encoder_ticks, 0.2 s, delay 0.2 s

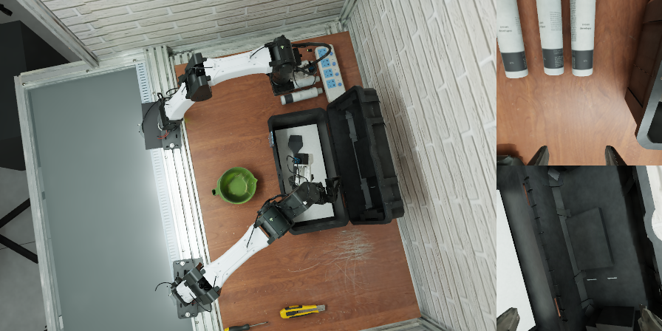R joints 34 114 114 -33 5 -57, 486 5 276, 73 40 -56, 67 -22 71, 94. L joints 5 121 123 -89 0 -2, 410 345 169, 5 1 -100, 13 -99 0, 46. Camera 260 -65 1332, 1 13 -99, 99 -12 -1
2433,3346,3343,1670,2100,1399,94,2110,3423,3449,1035,2048,2028,46

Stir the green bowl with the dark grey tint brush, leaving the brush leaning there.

2382,3304,3307,1573,1932,1466,94,2110,3423,3449,1035,2048,2028,46
